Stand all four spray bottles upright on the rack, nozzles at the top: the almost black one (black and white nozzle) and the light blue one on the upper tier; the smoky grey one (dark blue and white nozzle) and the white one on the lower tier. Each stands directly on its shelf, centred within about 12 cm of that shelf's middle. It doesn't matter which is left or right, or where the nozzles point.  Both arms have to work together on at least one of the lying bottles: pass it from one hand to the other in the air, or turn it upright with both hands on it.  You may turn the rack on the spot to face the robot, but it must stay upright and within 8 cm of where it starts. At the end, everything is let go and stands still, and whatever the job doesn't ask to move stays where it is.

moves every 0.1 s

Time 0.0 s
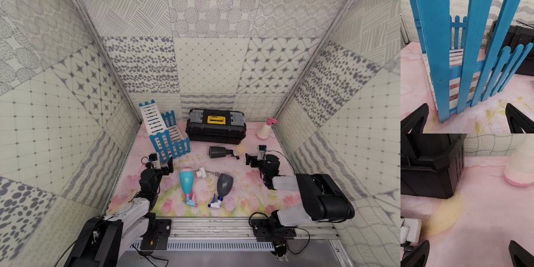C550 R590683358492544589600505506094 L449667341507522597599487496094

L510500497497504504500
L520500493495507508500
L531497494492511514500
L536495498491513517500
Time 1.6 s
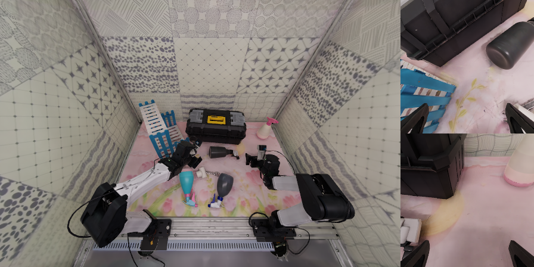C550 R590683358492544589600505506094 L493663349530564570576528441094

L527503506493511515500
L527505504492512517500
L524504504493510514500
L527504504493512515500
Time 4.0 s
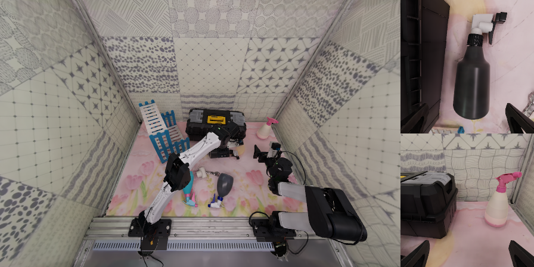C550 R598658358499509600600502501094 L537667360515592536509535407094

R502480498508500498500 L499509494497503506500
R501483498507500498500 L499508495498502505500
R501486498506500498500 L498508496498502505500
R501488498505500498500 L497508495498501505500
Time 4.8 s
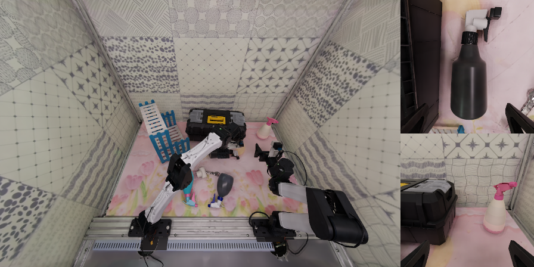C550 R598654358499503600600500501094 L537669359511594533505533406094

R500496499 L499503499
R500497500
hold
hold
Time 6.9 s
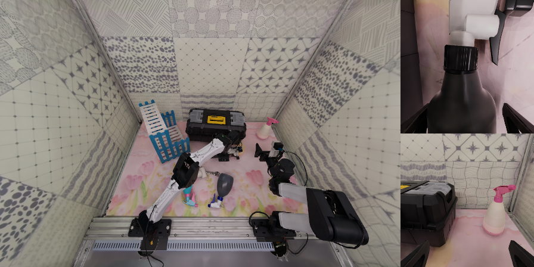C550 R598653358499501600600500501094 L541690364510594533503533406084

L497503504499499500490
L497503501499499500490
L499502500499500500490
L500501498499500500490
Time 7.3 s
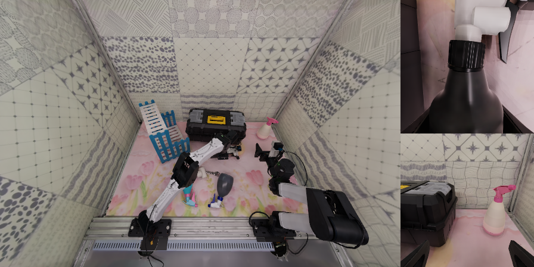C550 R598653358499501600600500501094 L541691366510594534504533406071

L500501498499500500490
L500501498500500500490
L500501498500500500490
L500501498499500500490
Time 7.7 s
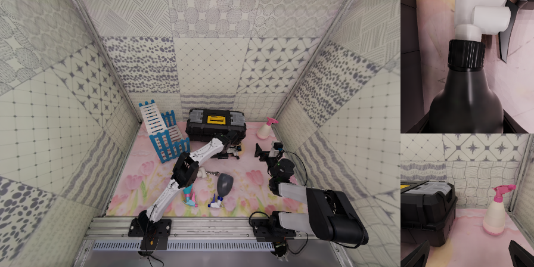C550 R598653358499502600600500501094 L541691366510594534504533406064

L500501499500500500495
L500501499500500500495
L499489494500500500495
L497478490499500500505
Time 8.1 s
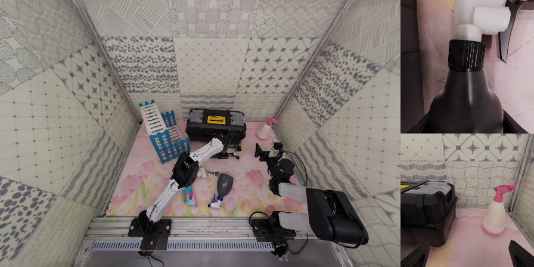C550 R598653358499502600600500501094 L541691366510594534505534406064

L495462484
L492444481
L493437481
L499431485504499496500
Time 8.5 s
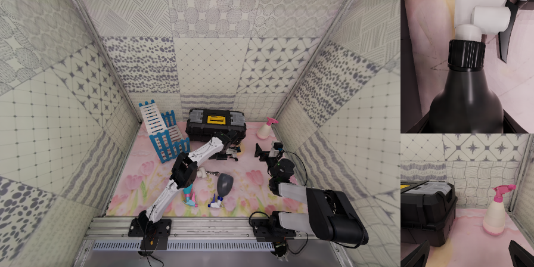C550 R598653358499502600600500501094 L537686361506596529503529404064

L503440491505499495500
L503454495505499496500
L502466498504499496500
L501472499503499497500
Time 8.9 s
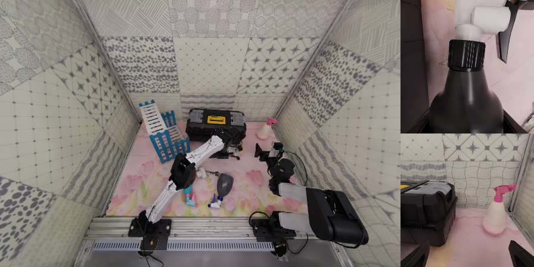C550 R598653358499502600600500501094 L537679359507595530503530405064

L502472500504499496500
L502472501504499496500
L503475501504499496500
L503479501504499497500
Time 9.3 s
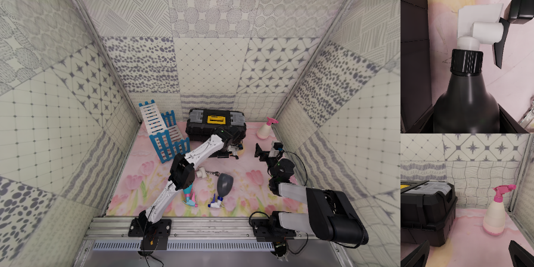C550 R598653358499502600600500501094 L538675359509595531504531405062

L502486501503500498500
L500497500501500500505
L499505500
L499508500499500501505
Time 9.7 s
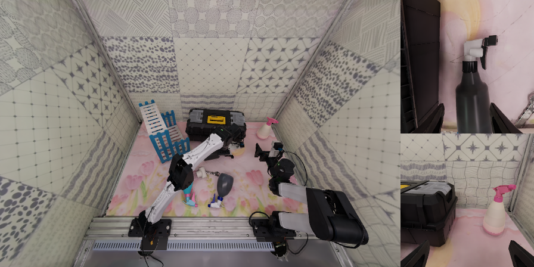C550 R598653358499502600600500501094 L538670359511593534505534406055

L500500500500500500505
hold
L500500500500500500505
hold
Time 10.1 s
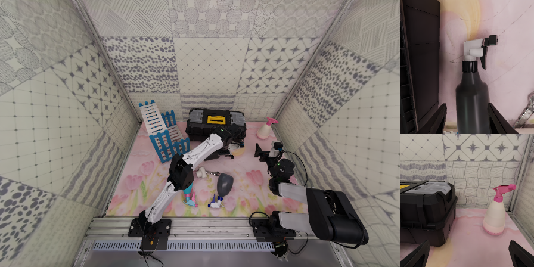C550 R598653358499502600600500501094 L538670359511593534505534406049

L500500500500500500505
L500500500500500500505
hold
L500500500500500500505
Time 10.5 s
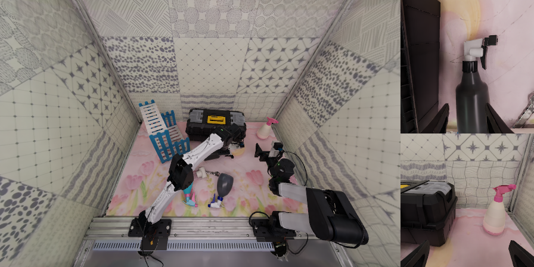C550 R598653358499502600600500501094 L538670359511593534505534406043

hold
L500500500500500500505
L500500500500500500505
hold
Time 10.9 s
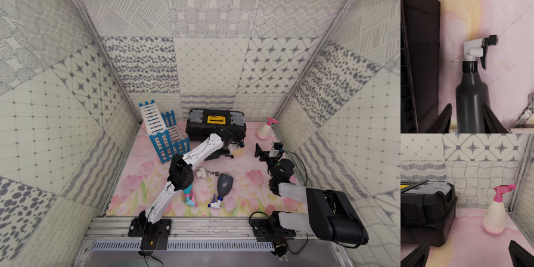C550 R598653358499502600600500501094 L538670359511593534505534406036

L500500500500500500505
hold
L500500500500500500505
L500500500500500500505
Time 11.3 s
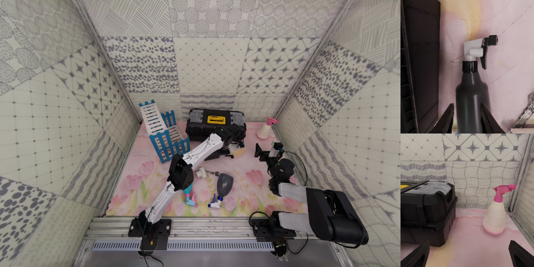C550 R598653358499502600600500501094 L538670359511593534505534406031

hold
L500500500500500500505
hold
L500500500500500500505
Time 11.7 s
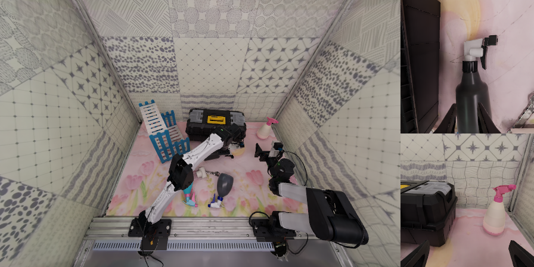C550 R598653358499502600600500501094 L538670359511593534505534406025

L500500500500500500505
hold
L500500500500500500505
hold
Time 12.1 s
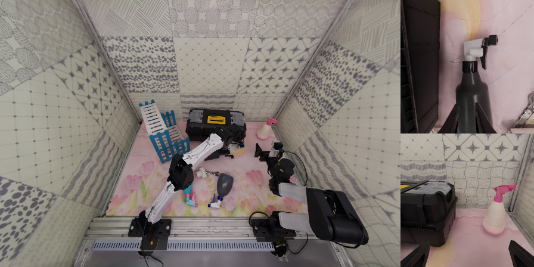C550 R598653358499502600600500501094 L538670359511593534505534406018

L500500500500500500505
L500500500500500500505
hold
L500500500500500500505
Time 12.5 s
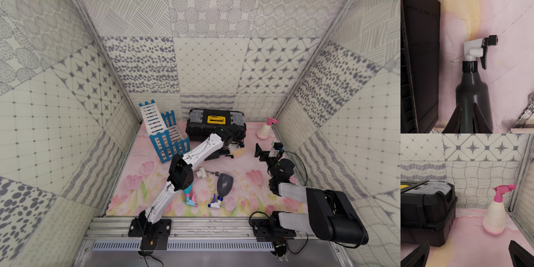C550 R598653358499502600600500501094 L538670359511593534505534406012

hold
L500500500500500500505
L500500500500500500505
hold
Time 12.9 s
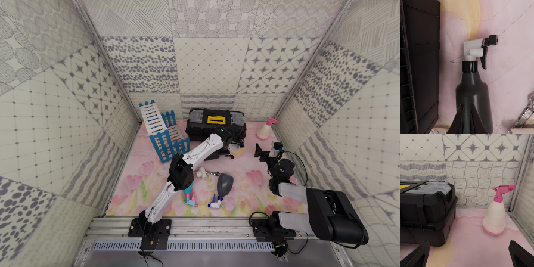C550 R598653358499502600600500501094 L538670359511593534505534406006

L500500500500500500505
hold
L500500500500500500505
L500500500500500500505
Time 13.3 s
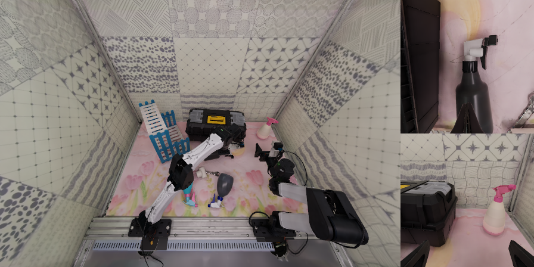C550 R598653358499502600600500501094 L538670359511593534505534406001

hold
L500500500500500500505
hold
L500500500500500500540
L500500500500500500540
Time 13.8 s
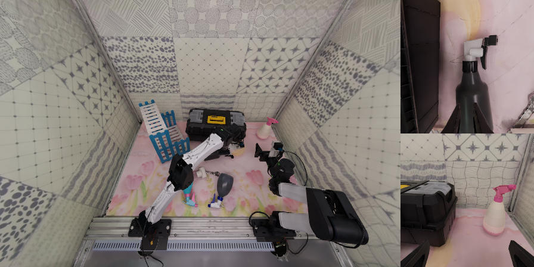C550 R598653358499502600600500501094 L538670359511593534505534406026

L500500500500500500540
L500500500500500500540
L500500500500500500540
L500500500500500500528
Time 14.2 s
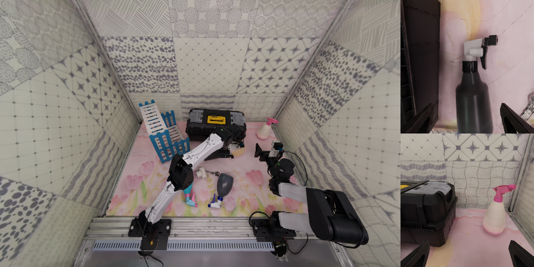C550 R598653358499502600600500501094 L538670359511593534505534406085

L500500500500500500512
hold
hold
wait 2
L491506501496498497500
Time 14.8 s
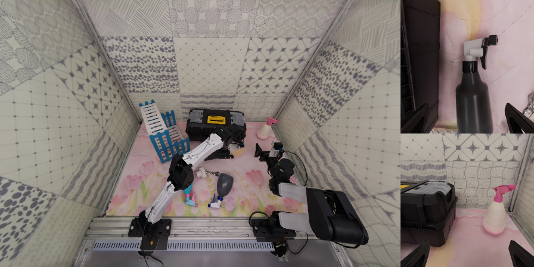C550 R598653358499502600600500501094 L538671359511593534505534406092

L482511502492496495500
L473519502488494492500
L469519508486492488500
L479512509490494488500
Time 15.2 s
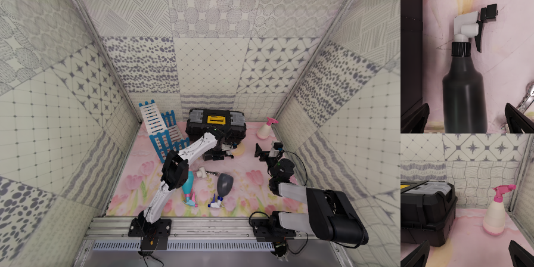C550 R598653358499502600600500501094 L530677358511596524510523403092

L494516509494497490500
L507523507497499491500
L512528503497501493500
L511531504498501495500
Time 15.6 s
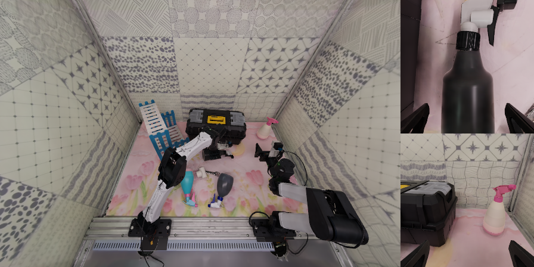C550 R598653358499502600600500501094 L527682361517596521516518403092

L510529506499500496500
L509533505
L505532502497500499500
L503530500496501500500
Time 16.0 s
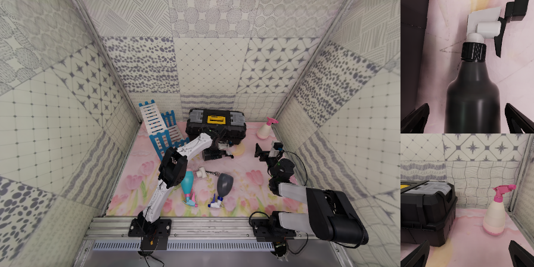C550 R598653358499502600600500501094 L529684363520595523517520404092

L501527498495501501492
L501525498495501501492
L500524498495501501484
L500522498496501501484
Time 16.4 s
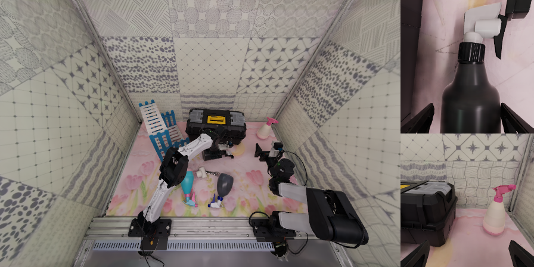C550 R598653358499502600600500501094 L529687362519596521517518403076

L501518498497501501484
L501510499498501500484
L500508498498501500484
L500508498498500500484
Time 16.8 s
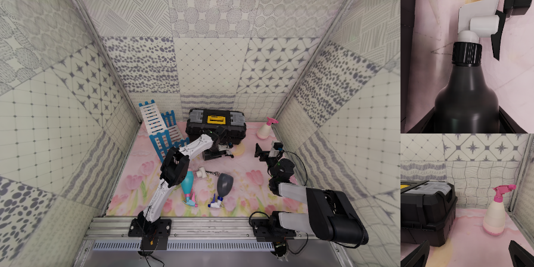C550 R598653358499502600600500501094 L529689362520596521516518403063

L500507498498500500484
L500507498498500500492
L500507498498501501492
L500494498498501501492
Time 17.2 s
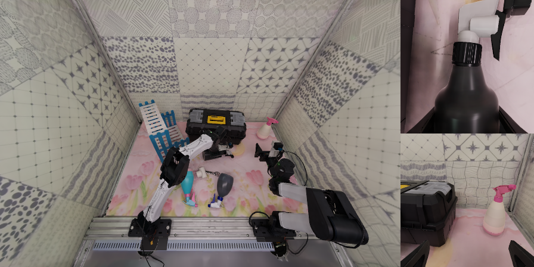C550 R598653358499502600600500501094 L530689363520596520516517403063

L500480498
L499461497
L497443497
L495437497
